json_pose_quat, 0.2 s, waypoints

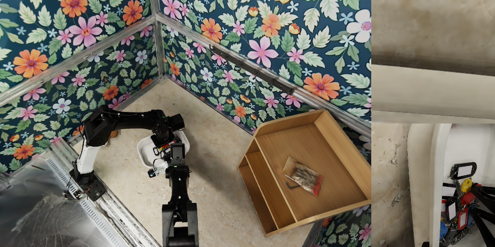R 324 80 64, 24 57 -79, 29 73 62, 8. L 374 180 36, 6 12 -99, 97 -26 2, 37. Camera 60 -259 1010, 41 37 -83, 67 -74 0
{"right": {"position": [0.324, 0.080, 0.064], "rotation": [0.065, 0.179, 0.928, 0.320], "gripper": 0.008}, "left": {"position": [0.374, 0.180, 0.036], "rotation": [0.030, -0.790, -0.609, -0.059], "gripper": 0.037}}

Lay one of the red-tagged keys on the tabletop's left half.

{"right": {"gripper": 0.006}, "left": {"position": [0.372, 0.185, 0.021], "rotation": [0.034, -0.792, -0.607, -0.056]}}
